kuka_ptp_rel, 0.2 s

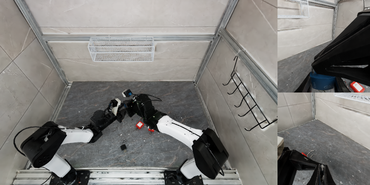R joints 41 85 56 9 -4 -4, 345 11 245, 66 67 -35, 72 -69 5, 5. L joints -37 93 33 59 7 -1, 344 16 205, 72 -70 -3, -70 -72 1, 38. Camera -120 -65 880, 65 0 -76, 0 -100 0

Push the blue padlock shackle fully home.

R: PTP_REL {A1 0.03, A2 -0.40, A3 0.24, A4 2.42, A5 0.04, A6 0.02}
R: GRIP(0.0)
L: PTP_REL {A1 0.05, A2 0.01, A3 0.00, A4 -0.11, A5 -0.07, A6 0.10}
L: GRIP(0.0)
